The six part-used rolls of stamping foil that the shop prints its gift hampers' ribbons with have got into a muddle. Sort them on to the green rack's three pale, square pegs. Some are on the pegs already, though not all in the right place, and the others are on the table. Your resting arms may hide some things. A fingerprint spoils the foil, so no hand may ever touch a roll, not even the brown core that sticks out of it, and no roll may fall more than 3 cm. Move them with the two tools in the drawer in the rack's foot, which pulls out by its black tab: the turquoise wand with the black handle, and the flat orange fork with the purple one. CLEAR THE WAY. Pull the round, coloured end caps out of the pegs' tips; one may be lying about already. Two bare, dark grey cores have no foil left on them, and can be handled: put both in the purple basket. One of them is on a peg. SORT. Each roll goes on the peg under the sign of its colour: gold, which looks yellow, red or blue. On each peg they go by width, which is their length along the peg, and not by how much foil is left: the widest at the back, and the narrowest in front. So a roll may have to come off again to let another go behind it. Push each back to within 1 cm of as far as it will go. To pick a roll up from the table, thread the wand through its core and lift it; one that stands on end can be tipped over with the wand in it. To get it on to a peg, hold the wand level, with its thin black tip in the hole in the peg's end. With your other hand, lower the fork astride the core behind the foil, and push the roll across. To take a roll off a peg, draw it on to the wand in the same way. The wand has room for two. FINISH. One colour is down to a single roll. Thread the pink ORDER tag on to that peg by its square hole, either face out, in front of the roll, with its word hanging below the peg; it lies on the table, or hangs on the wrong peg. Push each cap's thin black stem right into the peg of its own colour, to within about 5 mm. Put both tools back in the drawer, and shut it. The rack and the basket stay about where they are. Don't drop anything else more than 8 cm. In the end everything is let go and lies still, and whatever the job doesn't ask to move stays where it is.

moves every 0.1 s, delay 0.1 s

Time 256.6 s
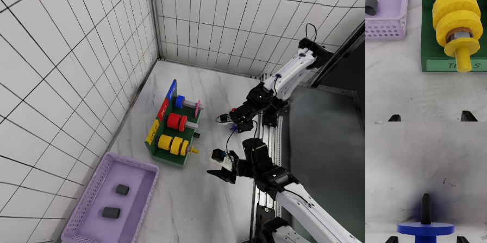C559 R568690357493600499504501600053 L522659300423559525531500595049

hold
hold
hold
hold
hold
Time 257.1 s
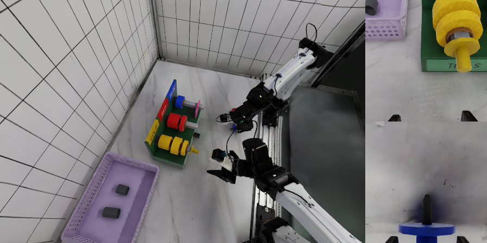C559 R567690357492600499504501600053 L522659300423559525531500595049

hold
R501500500501500500460
R501500500501500500460
R501500500500500500466
R500500500501500500485
R500500500501499500486
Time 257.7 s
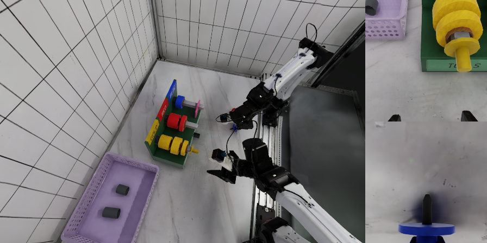C559 R567690357492600499505501600016 L522659300423559525531500595049

R500500500501499500486
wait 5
R499482501500500501490
R498464502500501503490
R486455503501502510490
R476454505503503517490
R467465511506507524490
